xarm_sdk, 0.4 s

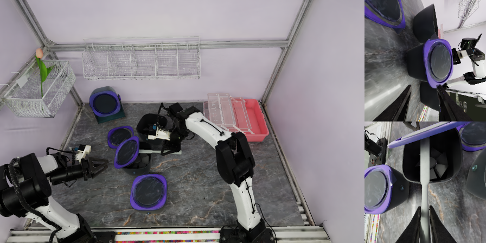R 321 22 122, -22 59 -78, 96 -1 -28, 13. L 277 279 95, 42 -86 -29, -7 -35 93, 45. Camera -121 -59 855, 64 -1 -77, -2 -100 -1
right.set_servo_cartesian([320.9, 22.3, 122.1, -160.4, -34.3, 78.2])
right.set_gripper_position(124)
left.set_servo_cartesian([276.9, 279.0, 95.1, 107.4, -12.2, 22.2])
left.set_gripper_position(438)

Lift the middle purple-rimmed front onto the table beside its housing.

right.set_servo_cartesian([324.7, 25.3, 109.7, -160.8, -32.5, 78.4])
right.set_gripper_position(0)
left.set_servo_cartesian([269.3, 276.7, 106.1, 104.3, -3.4, 30.9])
left.set_gripper_position(441)
